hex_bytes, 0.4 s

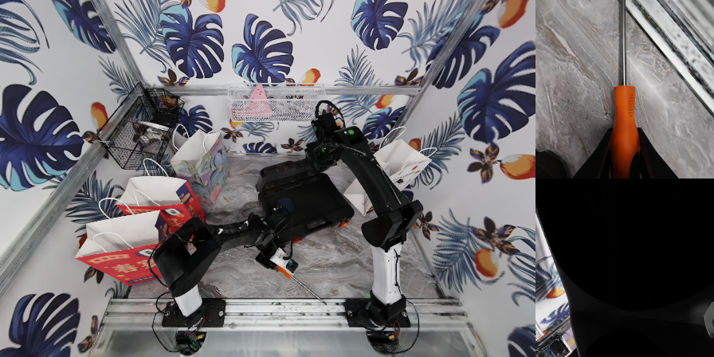R 165 553 531, -17 86 48, 31 51 -80, 36. L 37 782 206, 36 88 -30, -62 -1 -78, 32. Camera 798, 0 78 63, 100 0 0

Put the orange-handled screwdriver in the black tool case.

800800800800800800FFF94580A59F7EFA197EAFFF
